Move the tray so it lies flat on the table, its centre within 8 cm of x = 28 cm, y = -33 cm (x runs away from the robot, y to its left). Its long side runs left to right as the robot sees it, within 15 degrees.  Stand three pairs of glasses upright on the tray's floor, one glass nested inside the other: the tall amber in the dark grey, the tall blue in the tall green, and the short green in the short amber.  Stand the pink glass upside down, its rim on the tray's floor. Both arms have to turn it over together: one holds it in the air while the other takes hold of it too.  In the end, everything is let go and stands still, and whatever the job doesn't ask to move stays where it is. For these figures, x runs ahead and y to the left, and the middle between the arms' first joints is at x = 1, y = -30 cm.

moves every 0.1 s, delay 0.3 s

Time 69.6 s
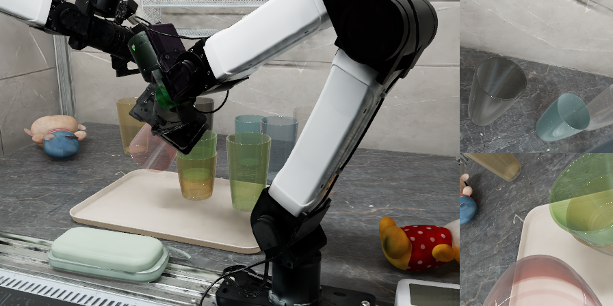C518 R472559461481551584581556484069 L463537527559540570579457457091

R514522489489498479490 L509532520505504520500
R513520490490498480490 L508528519505504519500
R516523490487496479490 L507529516504504518500
R518526491485495478490 L505528514504504517500
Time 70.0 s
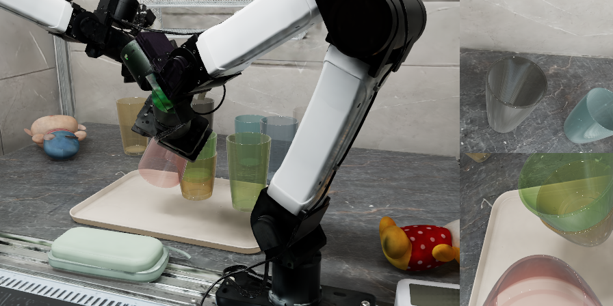C518 R475565459489561579589541481069 L466546534554546570584474453091

R519529492483493477490 L505524512503504515500
R518532492481492478490 L504522510502503513500
R514532491483492482490 L502514507501503510500
R509531491485493486490 L501509505501502507500
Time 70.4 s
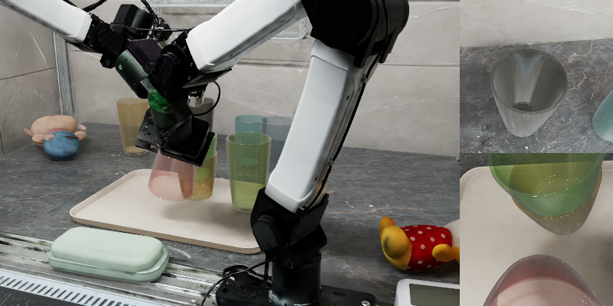C518 R477570458498570571595522481069 L469555539549552570585490449091

R506529491490495491490 L500506502500501505500
R505528493493497494490 L500505501500501504500
R505521494496498496490 L501505500499501503500
R506516493497499496490 L501505500
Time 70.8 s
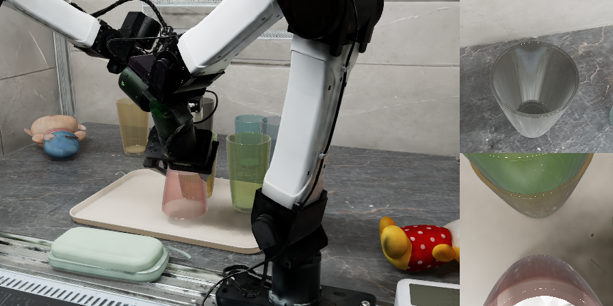C518 R481579457505580560599505484069 L470559542546554570584498446091

R505511493497499497490 L501505500
R505509494497499497490 L501505499
R506510493497499496524 L500505499
R507510493497500496524 L500503499
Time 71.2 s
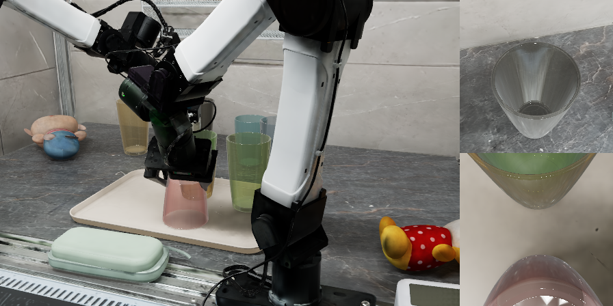C518 R480583457505581559599504486069 L470559542546554570584499446091

R506509493497500496521
R506507494498500497500
R505505496498500497500
R504503497
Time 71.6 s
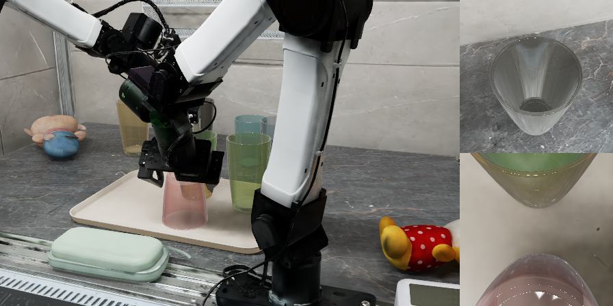C518 R480584457505581558599503486091 L469560542545556570584500446091

R503501499
R502500499
R500491494
R499482488
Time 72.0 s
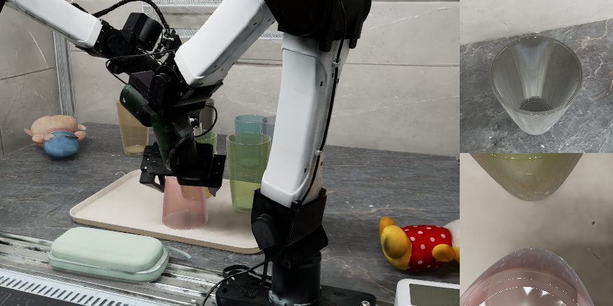C518 R482585456507582557599501486091 L469560542545556569584500446091

R497470481
R495460479
R495459480502502503500
R499471485501503502500
